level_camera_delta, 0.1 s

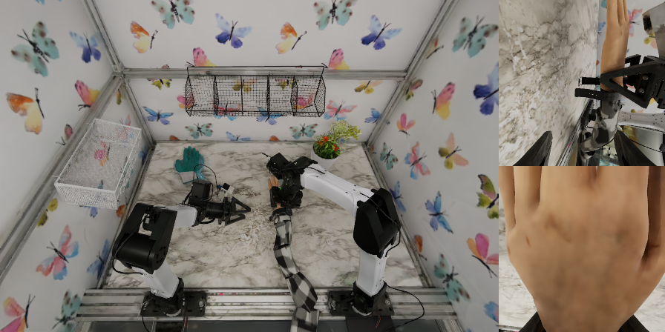R 128 768 427, -10 99 5, 99 10 2, 59. L -13 774 399, 95 31 6, 31 -95 0, 59. Camera 881, 1 78 63, 100 -1 0

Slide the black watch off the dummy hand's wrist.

R500536504504501489462 L456500491495505505501
